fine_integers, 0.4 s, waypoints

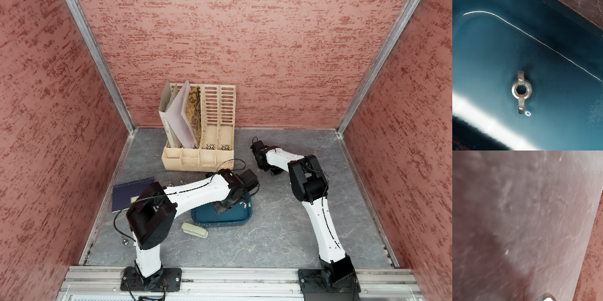R 502 -252 16, 39 -77 -51, 28 -43 86, 6. L 251 65 91, 27 17 -95, 59 -81 2, 46. Camera -135 51 896, 63 0 -78, 1 -100 0
50228,-25166,1592,20441,5504,2412,596,25077,6530,9114,-28780,-9376,-4836,4599

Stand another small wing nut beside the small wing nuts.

50415,-24970,992,20583,5302,2711,258,24936,7188,8820,-28453,-9172,-4777,4636
